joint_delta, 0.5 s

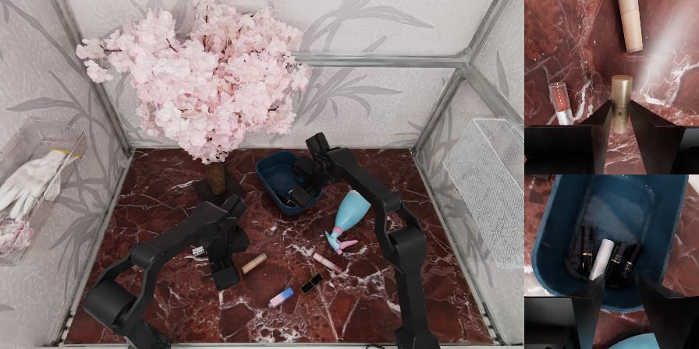R joints 22 130 114 -52 -3 -25, 491 -103 82, 33 18 -93, 71 -69 12, 37. L joints -30 94 63 -60 -1 37, 238 168 58, -1 2 -100, -92 -39 1, 16. Camera -113 56 874, 64 -1 -77, 0 -100 1

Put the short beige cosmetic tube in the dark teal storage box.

R501435444496504281499 L523529585444501305492
